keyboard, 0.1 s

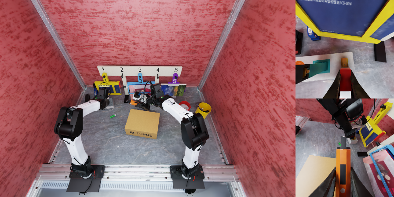R -71 677 504, -84 52 19, 11 -19 98, 28. L -324 804 620, -9 76 65, 99 1 13, 20. Camera 881, 0 77 63, 100 0 0

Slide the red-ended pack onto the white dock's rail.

R> x28 L> w1 x20
